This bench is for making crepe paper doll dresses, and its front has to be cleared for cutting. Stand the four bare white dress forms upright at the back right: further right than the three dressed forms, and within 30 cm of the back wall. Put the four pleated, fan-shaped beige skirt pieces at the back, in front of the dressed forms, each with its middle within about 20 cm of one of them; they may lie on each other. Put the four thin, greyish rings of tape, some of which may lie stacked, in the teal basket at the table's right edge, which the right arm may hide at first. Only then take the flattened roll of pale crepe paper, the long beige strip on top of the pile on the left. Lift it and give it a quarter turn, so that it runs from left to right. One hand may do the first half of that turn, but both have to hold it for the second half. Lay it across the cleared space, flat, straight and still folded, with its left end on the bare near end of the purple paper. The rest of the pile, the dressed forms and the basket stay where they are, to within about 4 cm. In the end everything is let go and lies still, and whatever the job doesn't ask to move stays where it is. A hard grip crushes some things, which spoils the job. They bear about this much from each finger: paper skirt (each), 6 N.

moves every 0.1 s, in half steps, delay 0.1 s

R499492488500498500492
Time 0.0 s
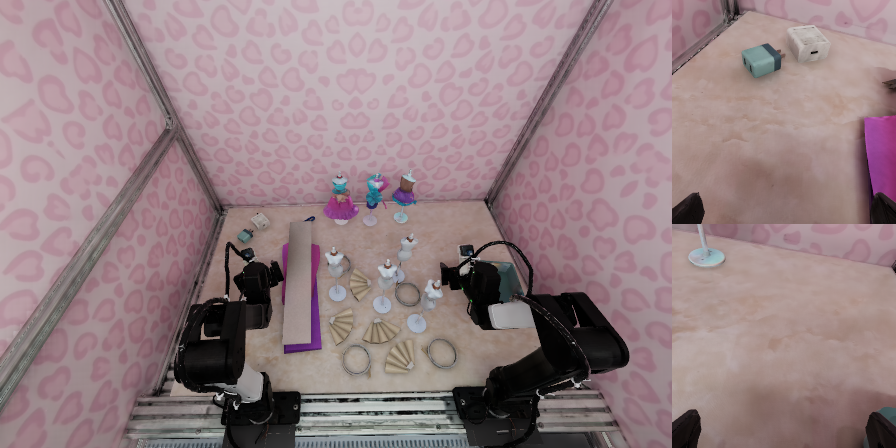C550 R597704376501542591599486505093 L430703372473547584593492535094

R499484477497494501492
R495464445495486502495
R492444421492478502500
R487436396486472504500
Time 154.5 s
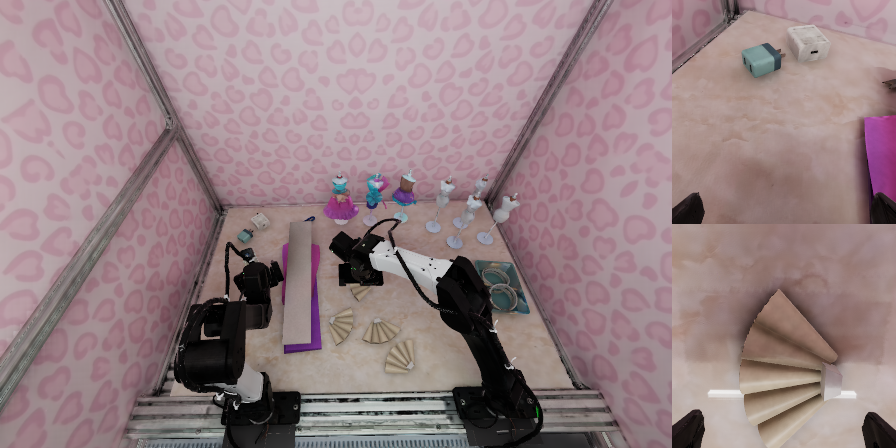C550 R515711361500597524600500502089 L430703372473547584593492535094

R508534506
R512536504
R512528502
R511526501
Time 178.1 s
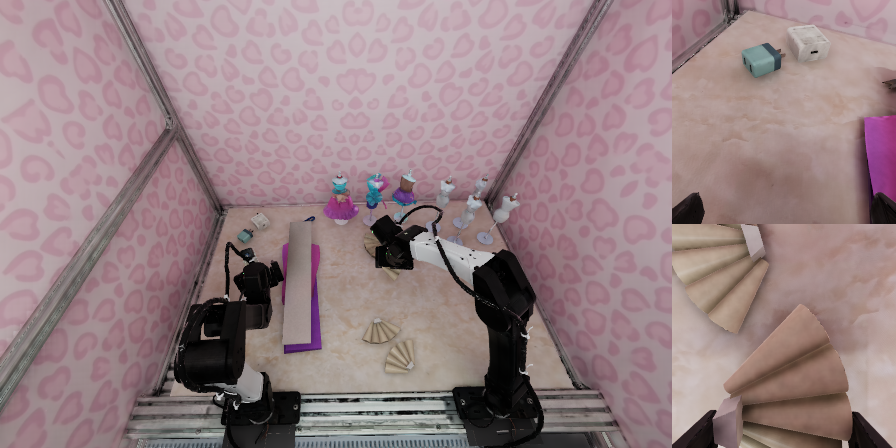C550 R544706378502592539600499496070 L430703372473547584593492535094

R525508559509478505500
R529510561510478503500
R527512564510476503500
R532516571508474502500
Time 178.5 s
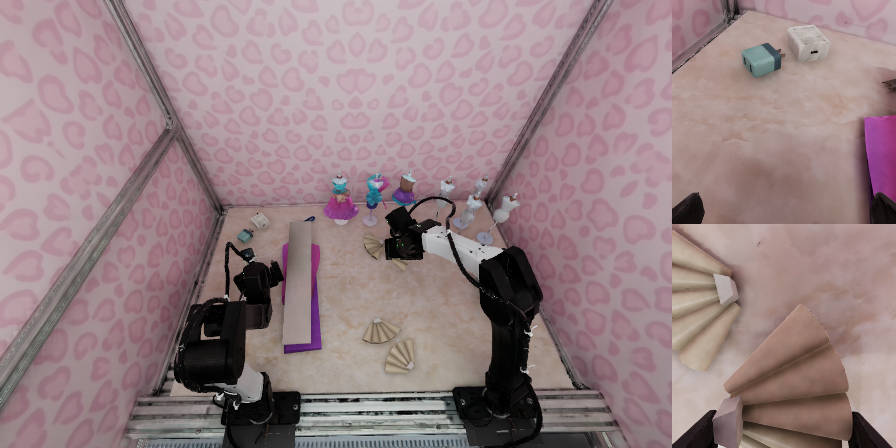C550 R553705388499591542600500504070 L430703372473547584593492535094

R523518562508478502500
R521532568508478502500
R509544564506478501500
R505552564505478503500
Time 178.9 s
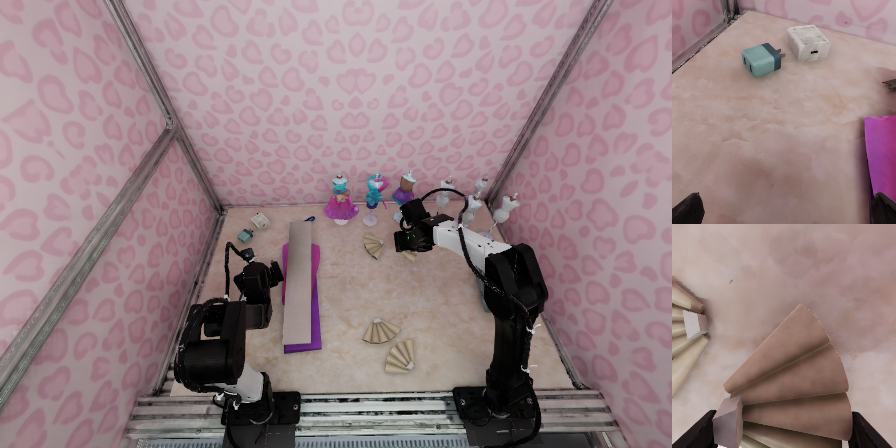C550 R560705395497589545600499509070 L430703372473547584593492535094

R501550557505480503500
R499536545504486505500
R489536537504488505500
R480540533504490505500
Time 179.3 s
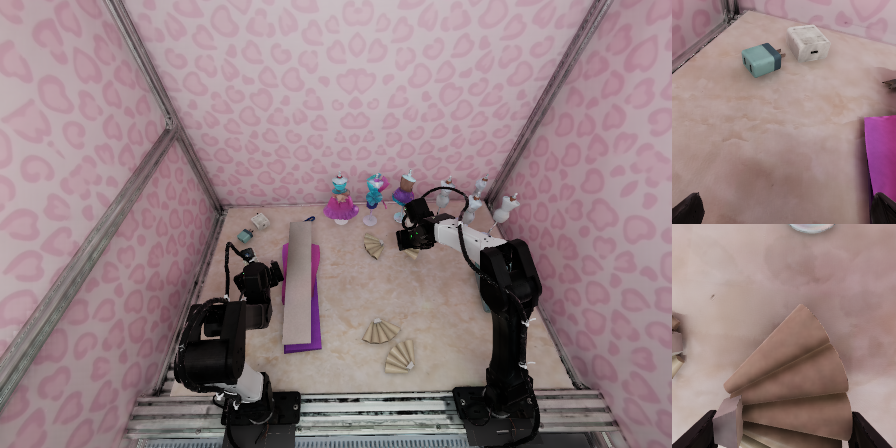C550 R562709400495589545599499513070 L430703372473547584593492535094

R480546530503492504500
R481550526503492504500
R482546525503494504500
R482542525504494505500
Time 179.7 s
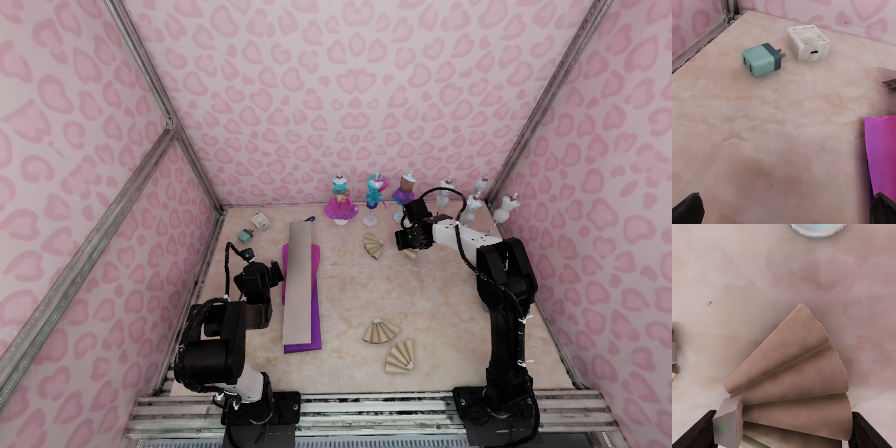C550 R562712401495589545599499514070 L430703372473547584593492535094

R485544524503494504500
R486546522503494504500
R486542518501494503500
R486536518501494503500
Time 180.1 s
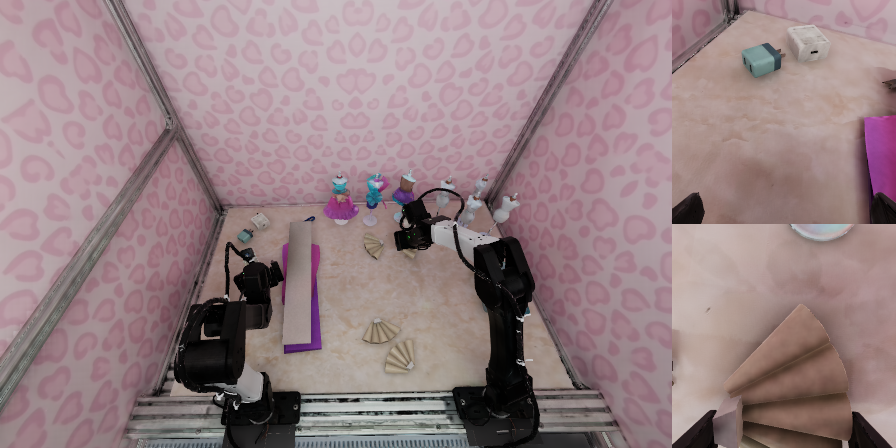C550 R561714403494589546599499515070 L430703372473547584593492535094

R487532516501494503500
R487532516501494503500
R487530516500494504500
R487530516500494504500
R489526512
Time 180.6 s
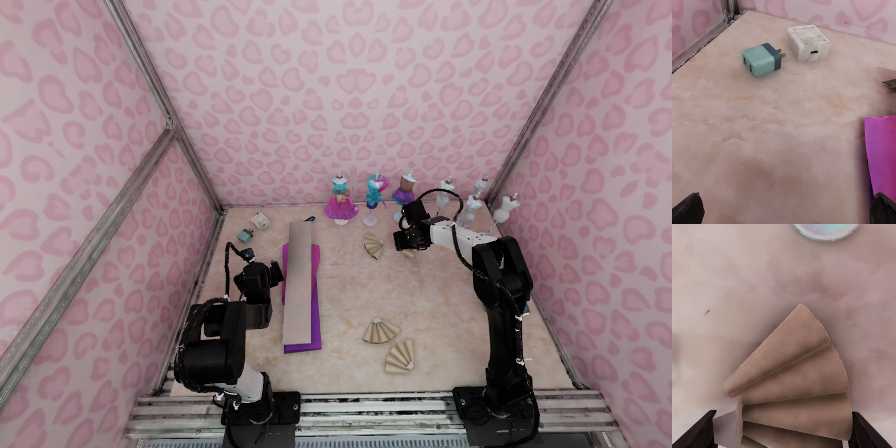C550 R560716404493589546599499516070 L430703372473547584593492535094

R494514506
R497500505
R498498504
hold
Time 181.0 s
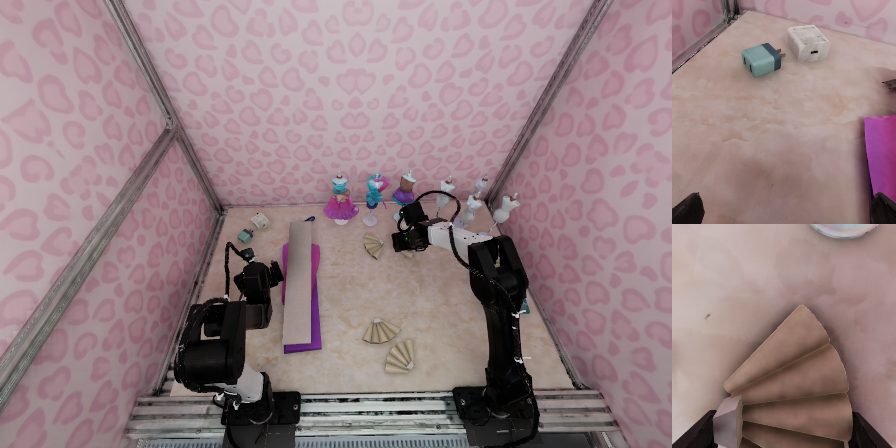C550 R559718405491589546598501517070 L430703372473547584593492535094

hold
hold
hold
R501500498501502498513
R501500498501502498513
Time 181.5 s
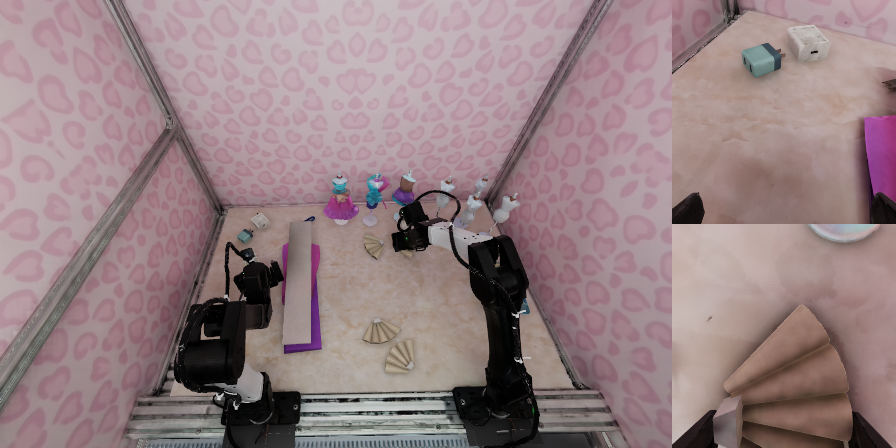C550 R559718405491588546598501517075 L430703372473547584593492535094

R501500498500502500508
hold
hold
hold
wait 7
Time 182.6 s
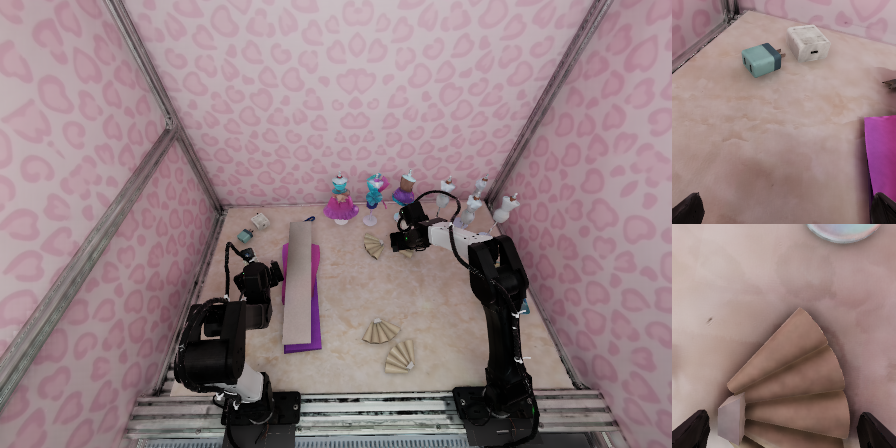C550 R559718404491589546599501517083 L430703372473547584593492535094

R505480487
R505458478
R501434455501492498500
R498406440503484499500
R486416429502468496500
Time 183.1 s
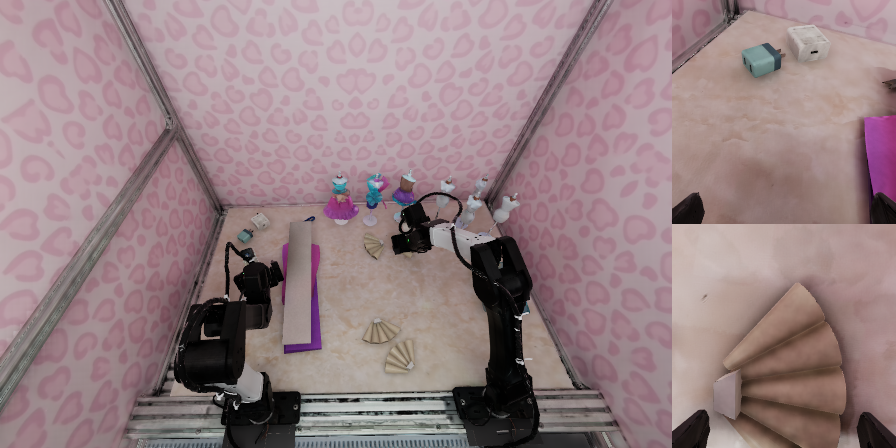C550 R561714399492589544598501517083 L430703372473547584593492535094

R471442423500454496500
R459476415496444491507
R458496409491440491507
R457492411493438492500
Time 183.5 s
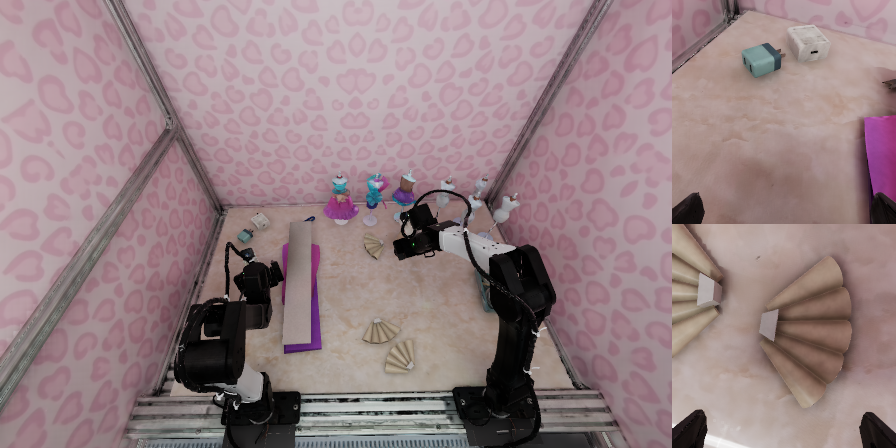C550 R558709388486590541593498537089 L430703372473547584593492535094

R457482414497436494500
R456476416498436495500
R457478414498434495500
R457482414496436495500
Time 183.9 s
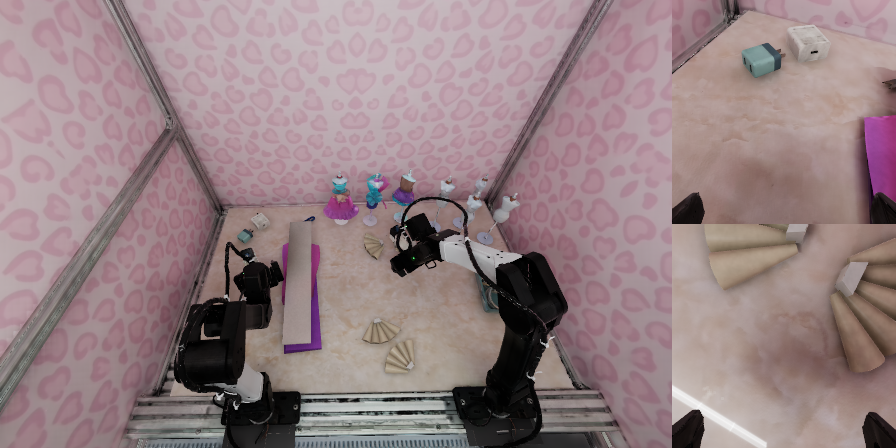C550 R553708376479592533579496562089 L430703372473547584593492535094

R459486410494436494500
R460486409494436494500
R459486406494436494500
R462486405494436494500
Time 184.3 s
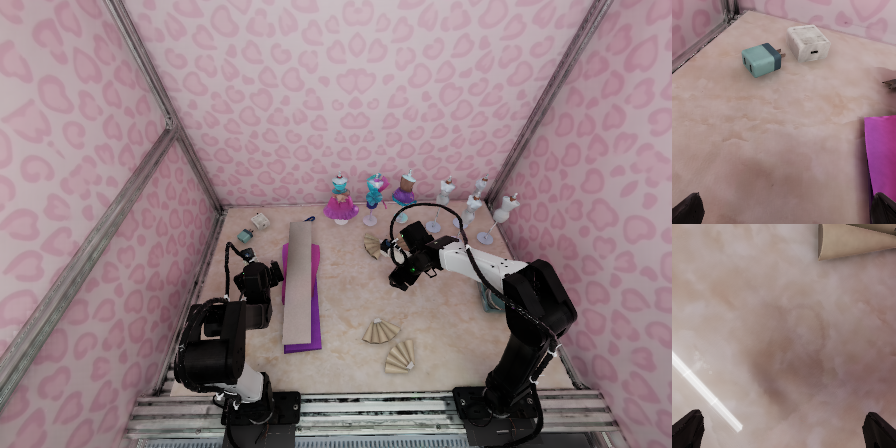C550 R546708363474594523555495584089 L430703372473547584593492535094

R463486403494436494500
R466488403492436494500
R468488402491436495500
R468490402489436494500
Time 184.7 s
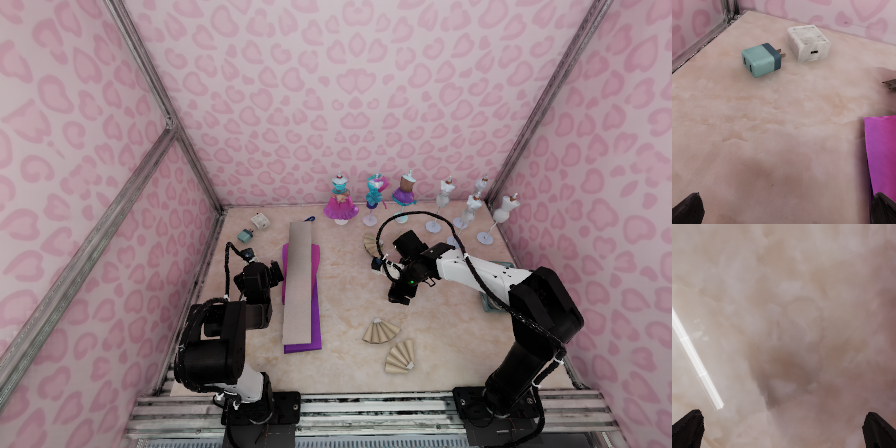C550 R541707352473595514532495595089 L430703372473547584593492535094

R471490401489438494500
R471490401489438494500
R476490408491444495500
R484490424491454495500
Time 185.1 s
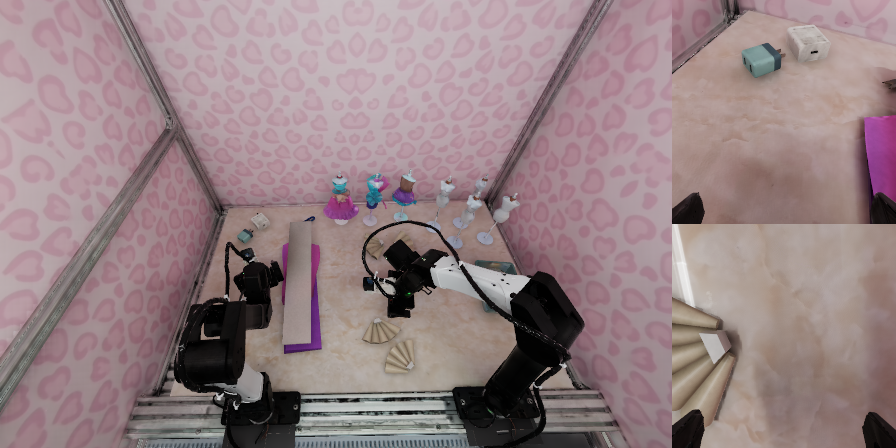C550 R535707340473596504504497600089 L430703372473547584593492535094

R490490434490462497500
R491490441492466498500
R491488445492470498500
R492486451494474499500
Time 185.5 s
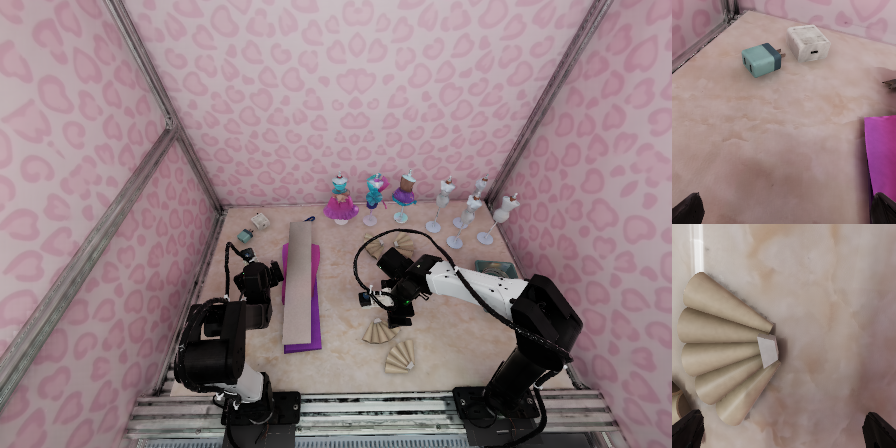C550 R533708333476597499488498599089 L430703372473547584593492535094

R494486456493478501500
R496486464493482501500
R496486464493482501500
R496486461493482501500
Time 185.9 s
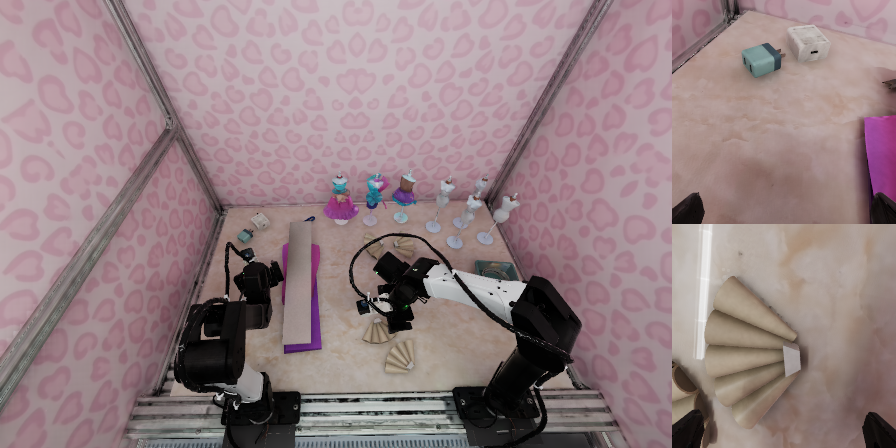C550 R532708330477597497481499598089 L430703372473547584593492535094

R494486460493480501500
R495486466493484501500
R496486473493488501500
R499486477492492502500
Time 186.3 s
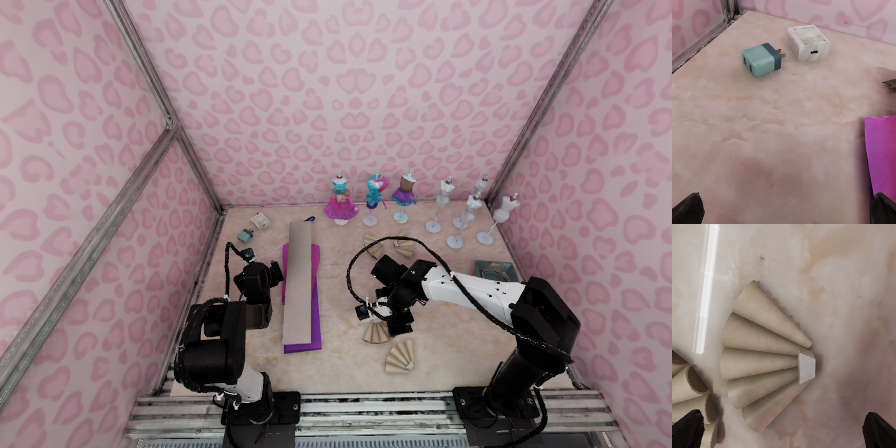C550 R532708328478598495476500597089 L430703372473547584593492535094

R499484481494492503500
R499484481494492503500
R499486481494492503500
R497486485495494502500
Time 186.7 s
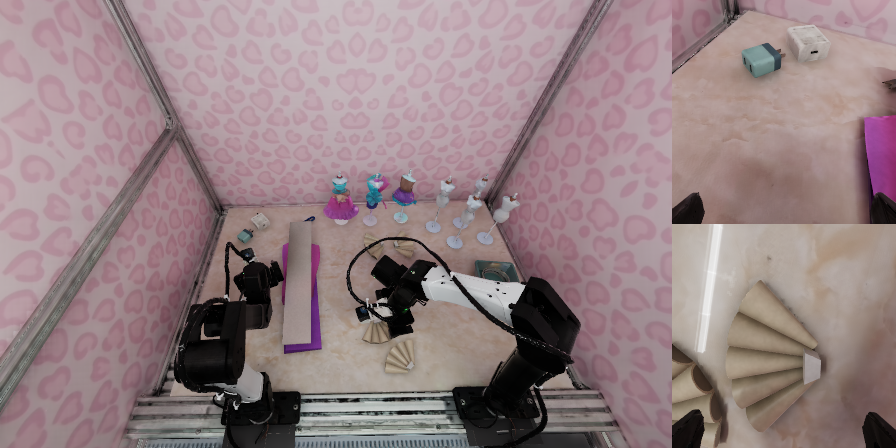C550 R532708327478597493475502597089 L430703372473547584593492535094

R497486489
R496490495
R498494499
hold
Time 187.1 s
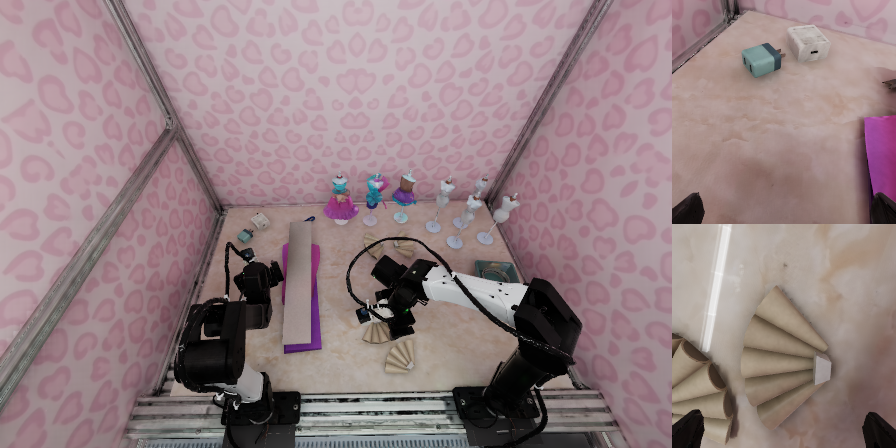C550 R531706325478597491473503596089 L430703372473547584593492535094

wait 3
R495522502
R491540500
R488552498
R493550496
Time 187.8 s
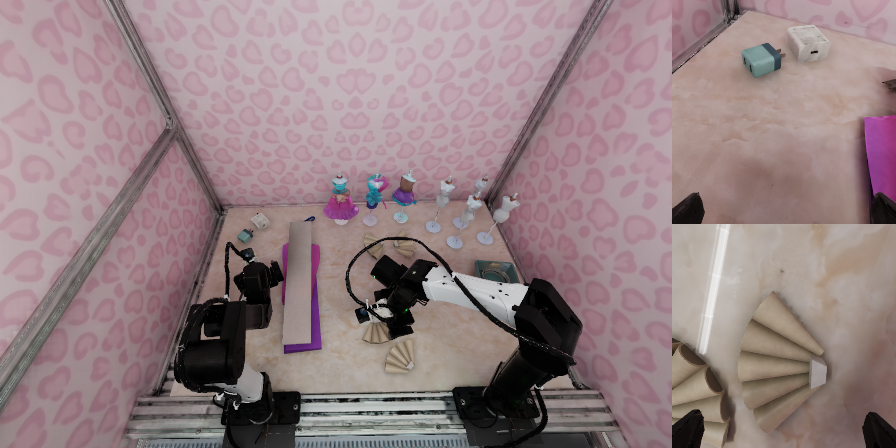C550 R530707325476597492472501596089 L430703372473547584593492535094

R496554495
R496552498
R500554496497504496500
R500552496496504495500
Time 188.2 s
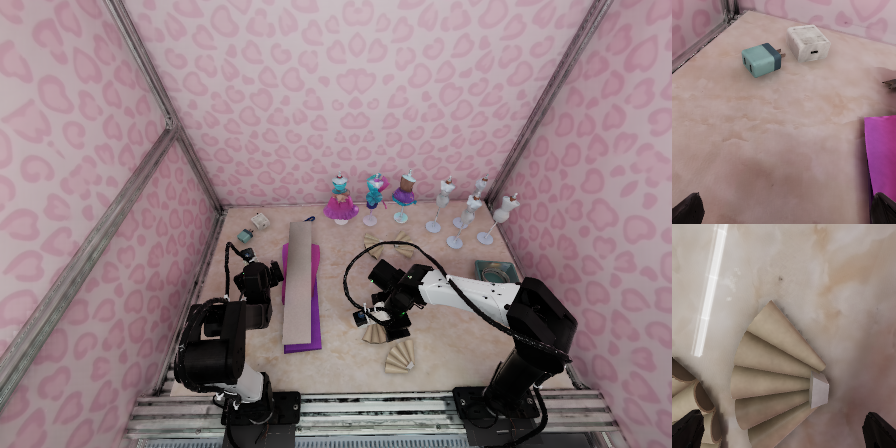C550 R529711325476597492471500596089 L430703372473547584593492535094

R500550496497504496500
R500548496497504496500
R501548494496504495500
R503546495497504494500
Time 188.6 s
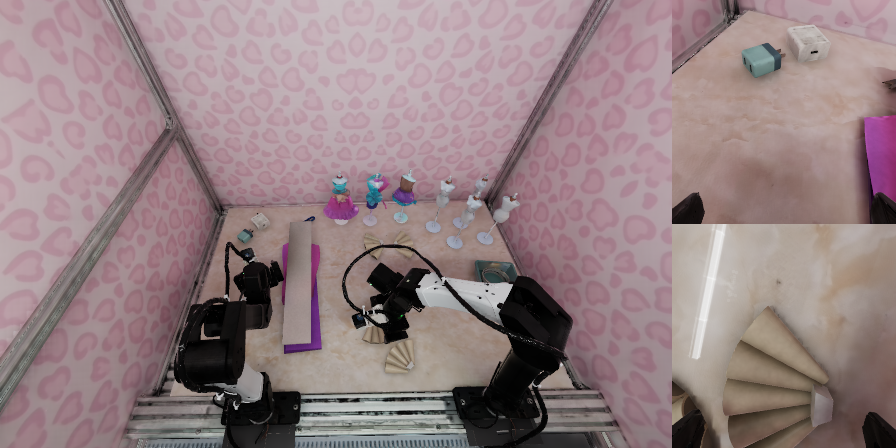C550 R528714325475597493471500596089 L430703372473547584593492535094

R505540496497504494500
R507536495497504494500
R510532494497504494500
R510532494495504493500
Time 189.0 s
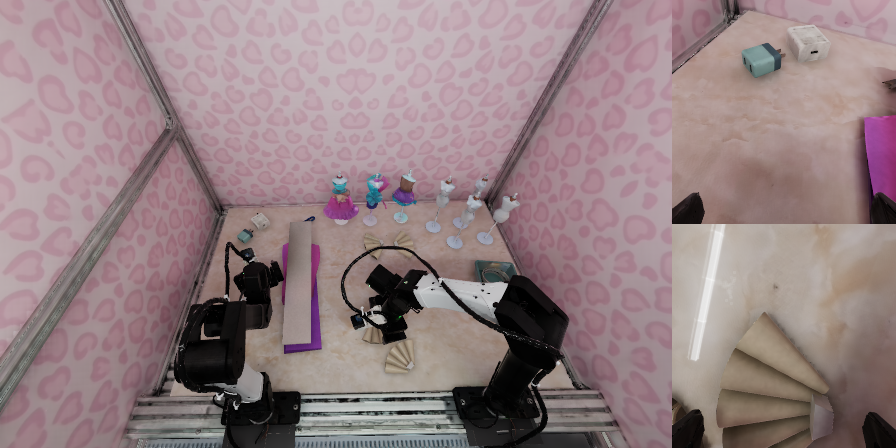C550 R527715325474596493471499596089 L430703372473547584593492535094

R511532492495504493500
R511532492495504493500
R510526494497502494500
R506516497
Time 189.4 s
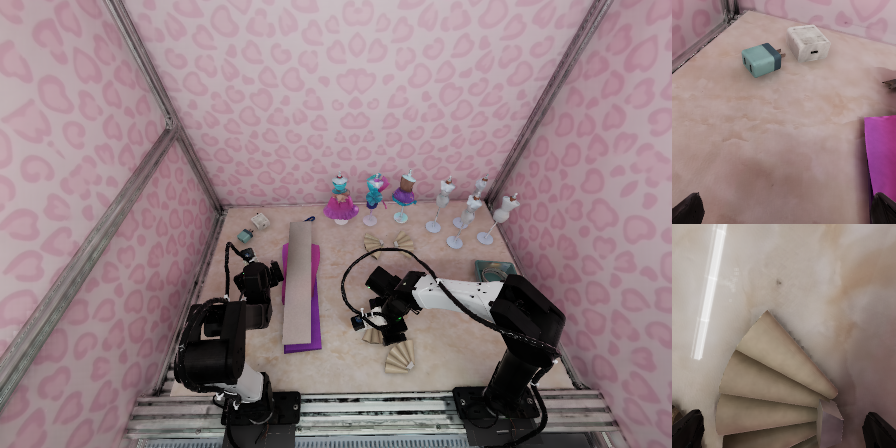C550 R528718324477597491472502596089 L430703372473547584593492535094

R502504501
hold
hold
hold
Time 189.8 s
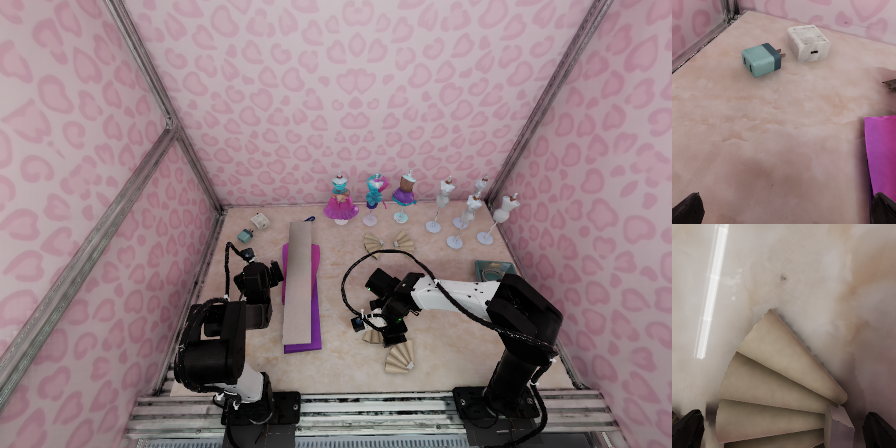C550 R528719324477597491472502596089 L430703372473547584593492535094

R502500501501500498479
R502500501500500500479
R502500501500500500488
hold
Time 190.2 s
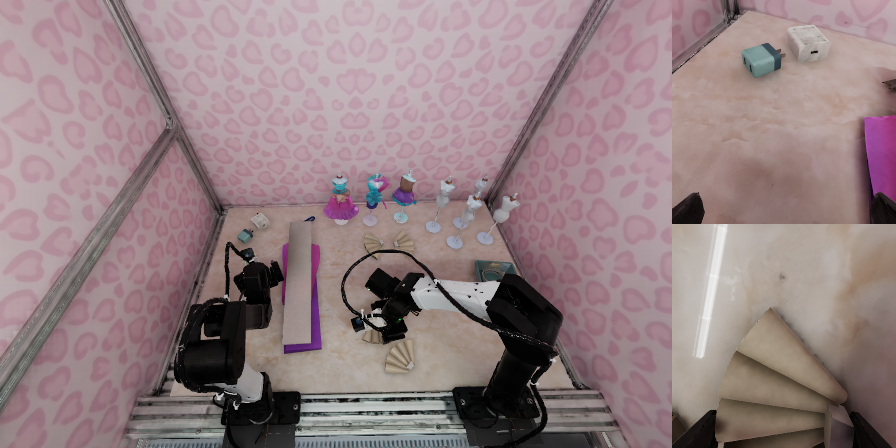C550 R528719324477597492472502596070 L430703372473547584593492535094

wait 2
R500486500
R500474500
R500442500
R500412500
R495402504
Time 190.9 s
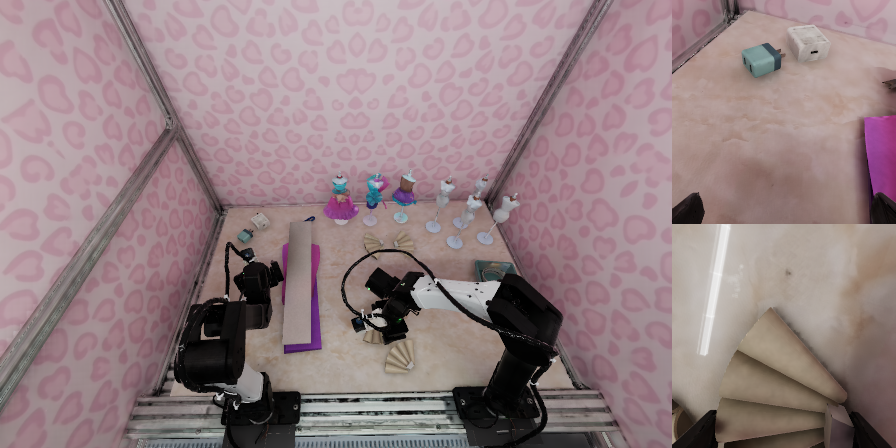C550 R529716324479597490473504596070 L430703372473547584593492535094

R496410503
R504442497
R507468495
R505476496
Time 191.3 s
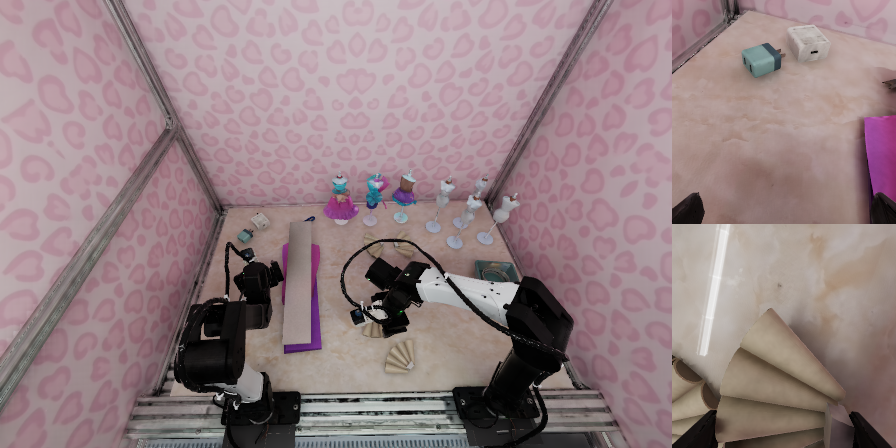C550 R528708325478597491473503596070 L430703372473547584593492535094

R500476500
R496476503
R495476504
R493476505
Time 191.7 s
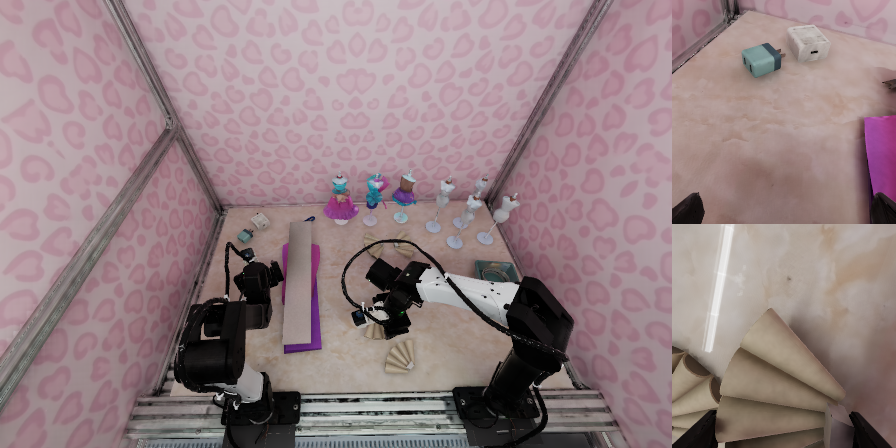C550 R529707324479597490473504596070 L430703372473547584593492535094

R494480503
R496490503
hold
hold
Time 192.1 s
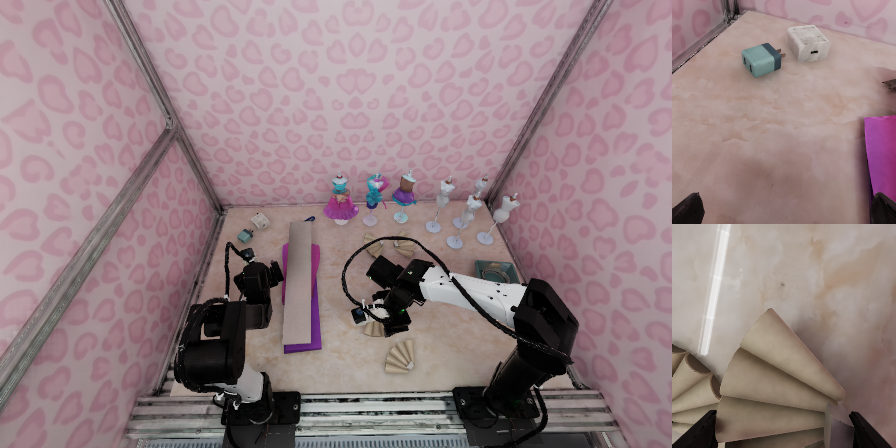C550 R528704325477597492473502596070 L430703372473547584593492535094

hold
R500502509500506500500
R500502516500510500500
R500500538503522504500
R502502560503534506500
R503502579504546509500
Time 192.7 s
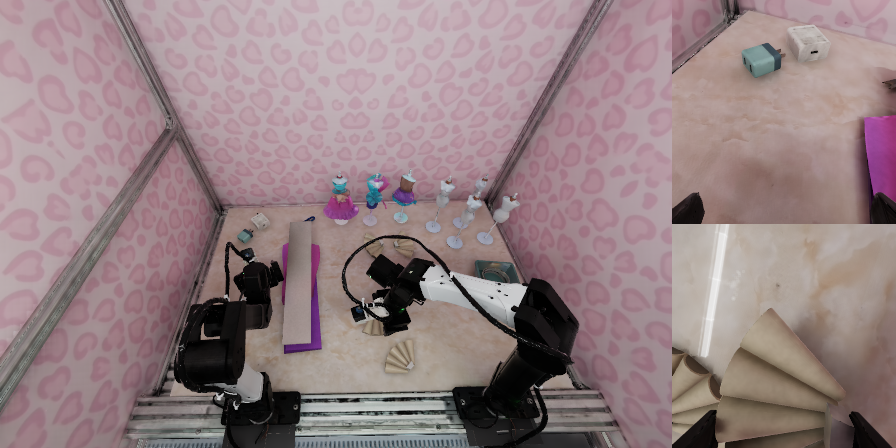C550 R528704327476597493479501598070 L430703372473547584593492535094

R500504589506552510500
R496506593506554510500
R495510595504554509500
R497514596504556509500
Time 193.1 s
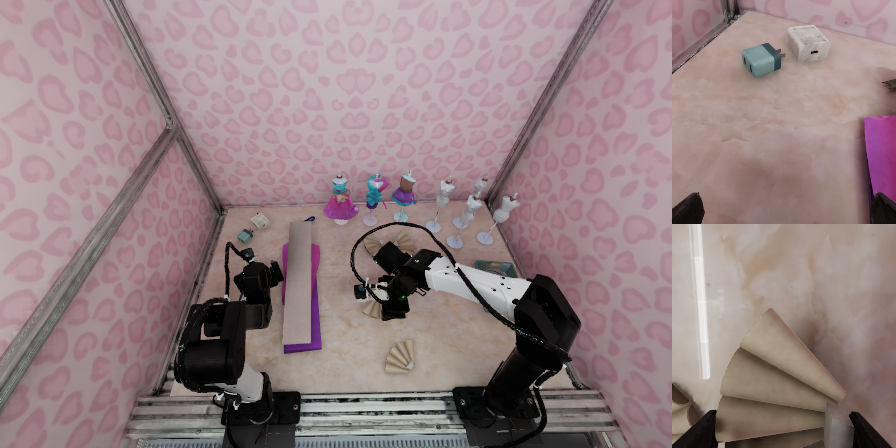C550 R530702341470595504507498600070 L430703372473547584593492535094

R498512597504556509500
R499512595506556510500
R498510597506556510500
R499510599508558511500
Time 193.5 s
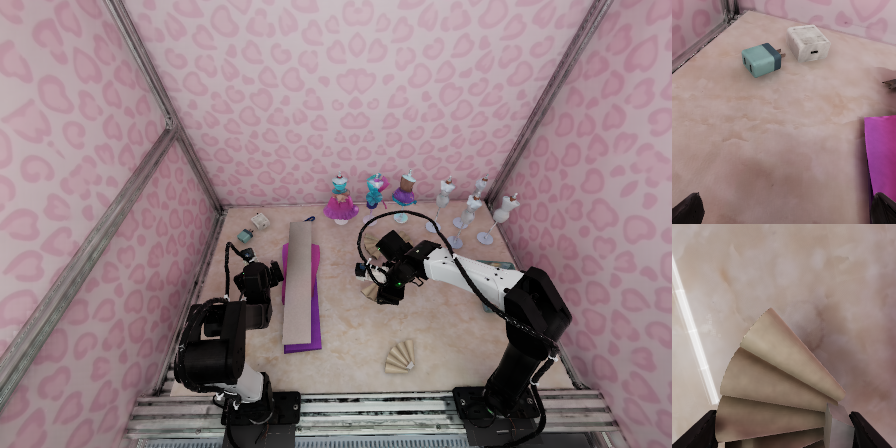C550 R530702352469594513529496596070 L430703372473547584593492535094

R501510600508558511500
R501510600507558513500
R502510603507558513500
R502510603507558513500
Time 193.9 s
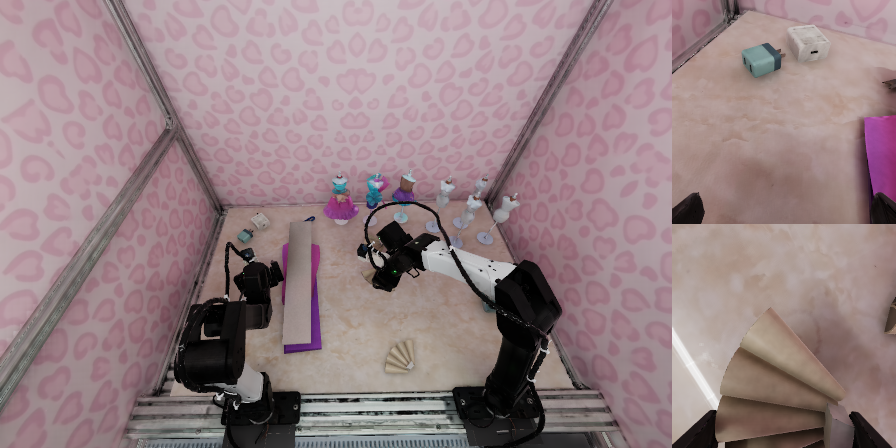C550 R531702365470592524553496585070 L430703372473547584593492535094

R504512604508558511500
R505512602508560511500
R507512601508560511500
R509510602508560511500
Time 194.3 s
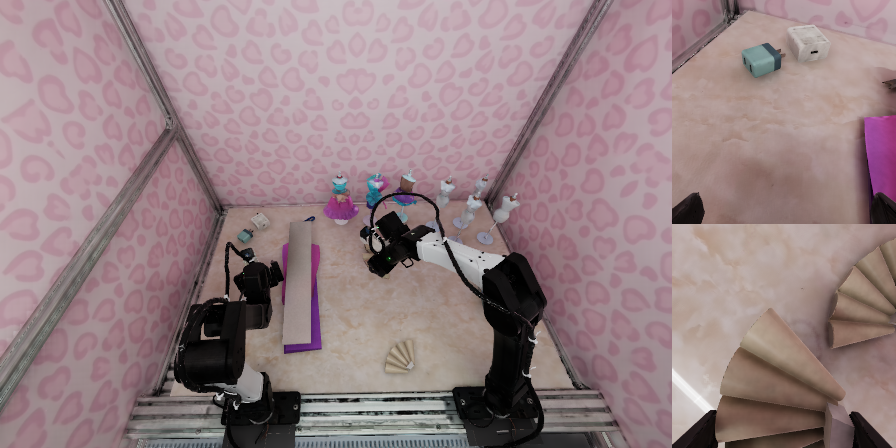C550 R530702378473590534573497568070 L430703372473547584593492535094

R511510603510560512500
R511512603510560512500
R514514602508560511500
R512530592507552508500
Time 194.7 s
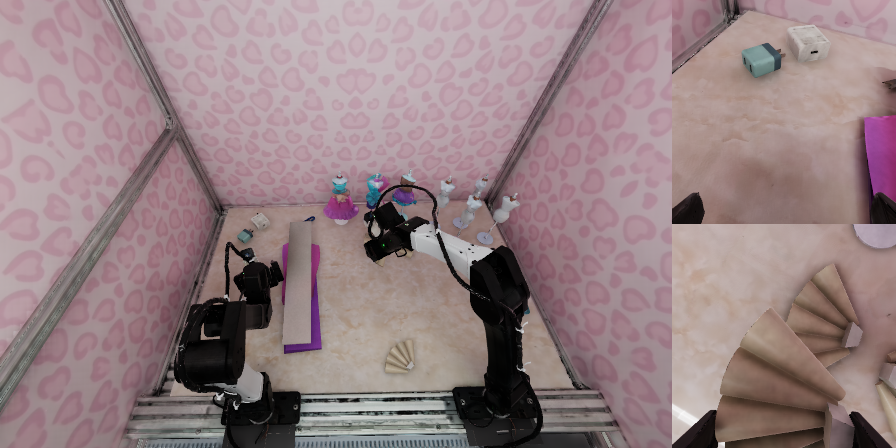C550 R530700391478587544589499546070 L430703372473547584593492535094

R514542576503544506500
R516552556501534503500
R513546543502526501500
R510542537504518502500
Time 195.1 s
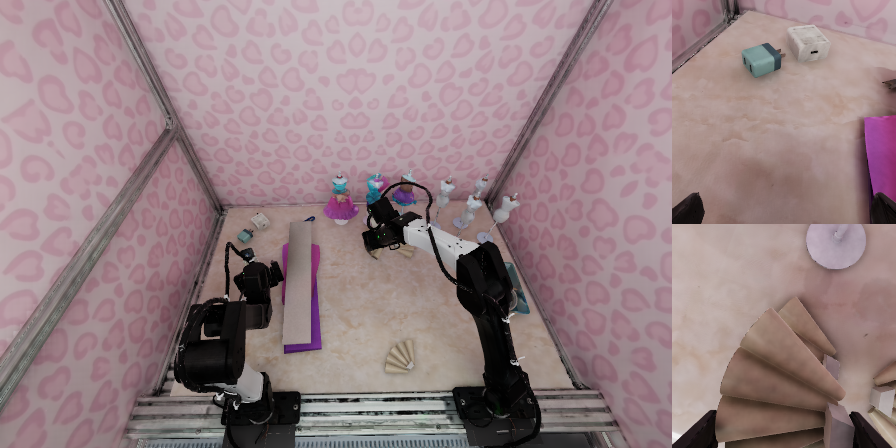C550 R531705399484587547595501531070 L430703372473547584593492535094

R510538532504512500500
R507538533504510500500
R507540533504508500500
R505538532504508500500
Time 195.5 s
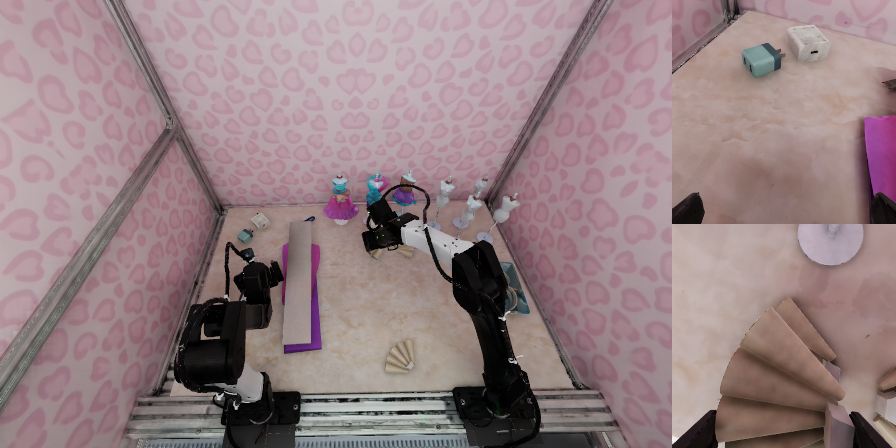C550 R531708400485587546596501529070 L430703372473547584593492535094

R505536532506506501500
R505534532506506501500
R506532531506506501500
R507530526504506500500
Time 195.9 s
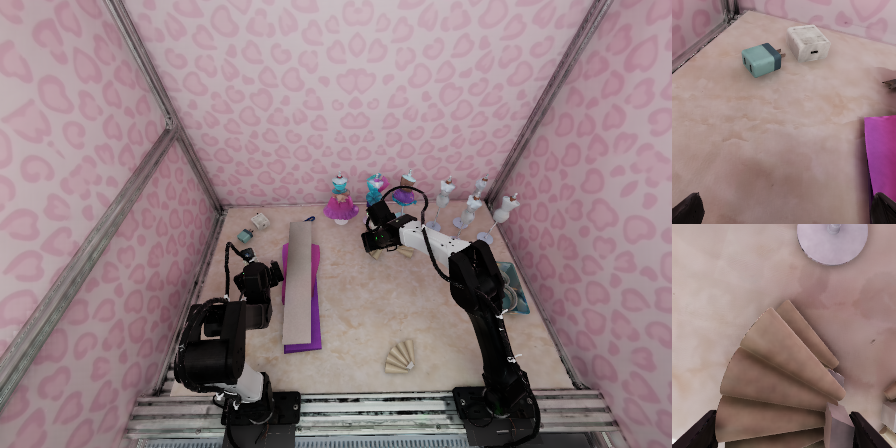C550 R531710401485587547596501529070 L430703372473547584593492535094

R507526524504506500500
R506524523504506500500
R506522523504506500500
R506522523504506500500
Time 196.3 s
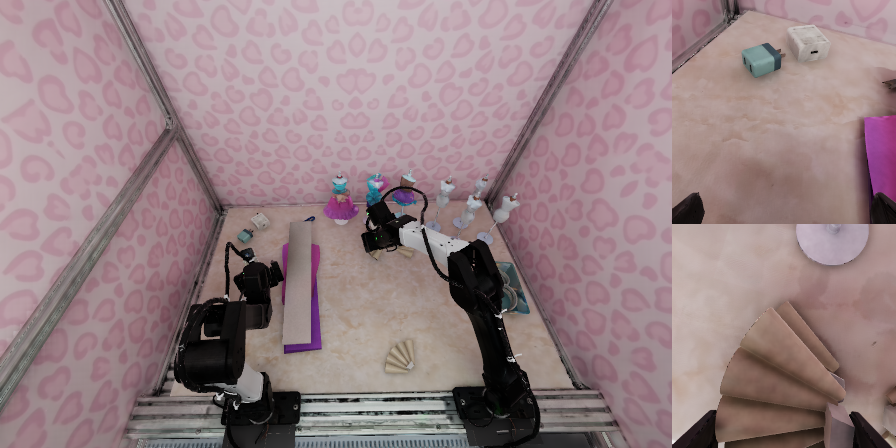C550 R531711402485587547596501529070 L430703372473547584593492535094

R508520520504506500500
R507510513
R502502508
hold
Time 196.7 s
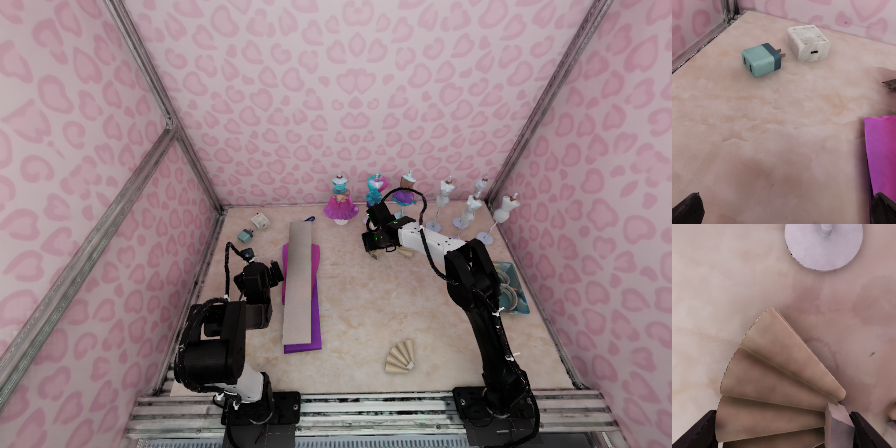C550 R532713404486586550597501526070 L430703372473547584593492535094

hold
R501504494
R501504494
R501504494
R501504494
R501504494
R501504494
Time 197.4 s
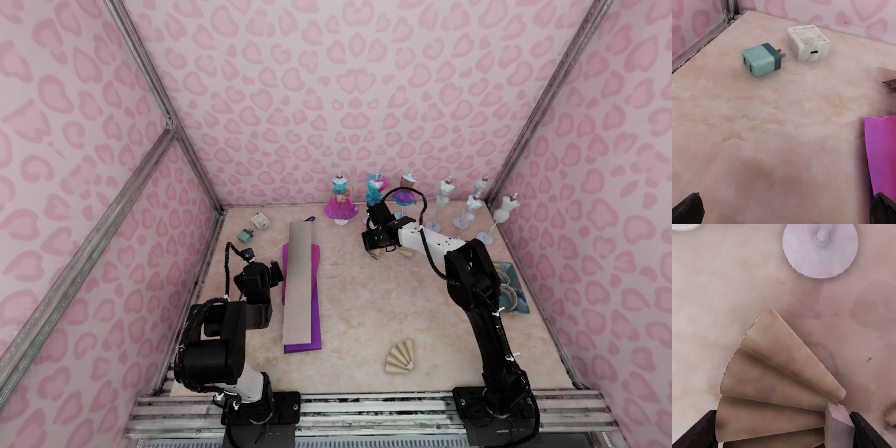C550 R532713405486586550597501526070 L430703372473547584593492535094

R502502496
hold
hold
hold
R499498497498498499514
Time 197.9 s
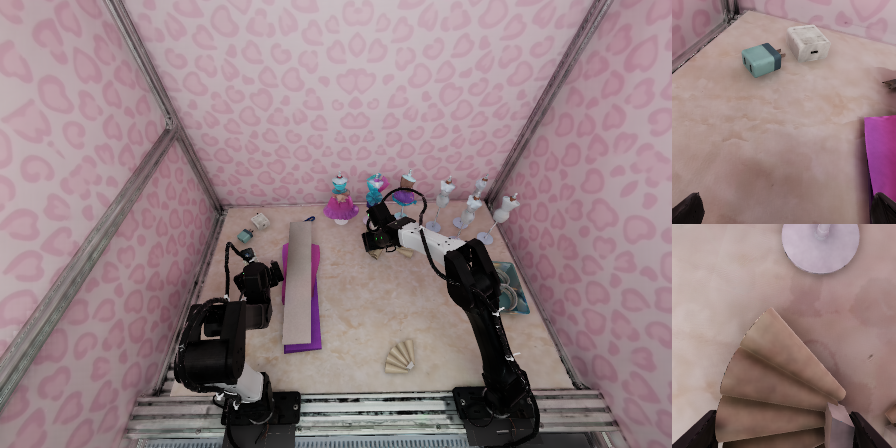C550 R532713404486586550597501526070 L430703372473547584593492535094

R499498497498498499514
R501498498500498500508
hold
R497496501
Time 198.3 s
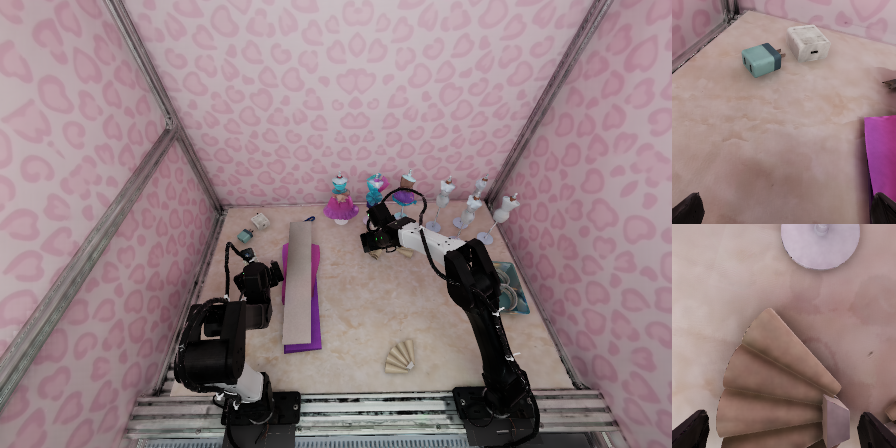C550 R532714404487586549596500526083 L430703372473547584593492535094

R497496501
R497496501
R499496502
R497496501
hold
R497496501
R497496501
R497496501
R499496502
R499496502
R499496502
